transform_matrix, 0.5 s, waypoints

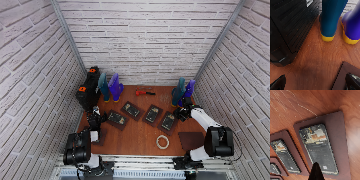R 322 -293 90, 28 19 -94, -77 -54 -34, 0. L 388 349 86, 90 11 -42, 12 -99 1, 94. Camera -78 74 936, 64 -4 -77, -6 -100 1
right matrix: 0.570 -0.773 0.279 0.322 -0.821 -0.536 0.194 -0.293 -0.001 -0.340 -0.940 0.090; gripper: 0.000
left matrix: 0.416 0.121 0.901 0.388 0.057 -0.993 0.107 0.349 0.907 0.007 -0.420 0.086; gripper: 0.094

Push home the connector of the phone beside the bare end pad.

right matrix: 0.569 -0.774 0.277 0.334 -0.823 -0.535 0.191 -0.290 0.000 -0.337 -0.941 0.051
left matrix: 0.416 0.121 0.901 0.388 0.057 -0.993 0.107 0.349 0.908 0.007 -0.420 0.086
